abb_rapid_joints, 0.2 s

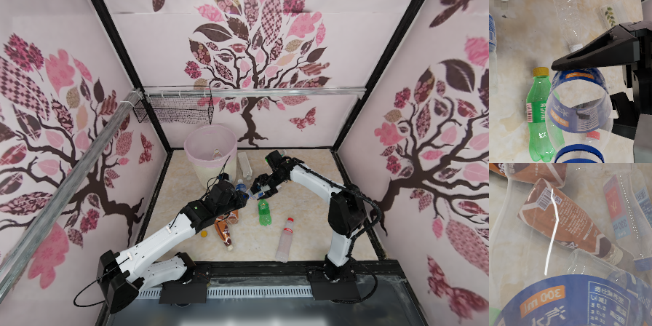R joints 31 108 89 -53 -37 -89, 305 0 162, -10 65 -76, 81 49 31, 55. L joints -46 62 53 -27 -1 -55, 242 62 235, 58 -55 -60, -5 -76 64, 28. Camera -125 54 897, 64 0 -77, -1 -100 -1
T_ROB_R: MoveAbsJ [31.2,108.4,89.3,-52.7,-37.0,-89.4], vmax, fine, tool0;
T_ROB_R: g_MoveTo 55.1;
T_ROB_L: MoveAbsJ [-46.2,62.2,52.6,-27.3,-1.2,-55.3], vmax, fine, tool0;
T_ROB_L: g_MoveTo 28.5;

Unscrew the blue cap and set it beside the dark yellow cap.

T_ROB_R: MoveAbsJ [31.4,108.5,89.2,-52.2,-37.6,-89.0], vmax, fine, tool0;
T_ROB_R: g_MoveTo 44.9;
T_ROB_L: MoveAbsJ [-45.5,61.6,52.9,-28.1,0.5,-74.6], vmax, fine, tool0;
T_ROB_L: g_MoveTo 17.7;
